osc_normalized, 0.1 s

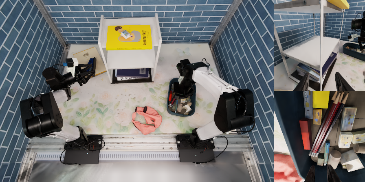R 240 -227 93, -9 11 -99, -21 -97 -9, 19. L 345 253 227, 50 -86 0, -86 -50 2, 45. Camera -110 9 845, 46 0 -89, -1 -100 0

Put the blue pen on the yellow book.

[-0.005, -0.016, -0.056, -0.014, 0.063, -0.016, 0.60, 0.000, 0.000, 0.000, 0.000, 0.000, 0.000, 0.01]
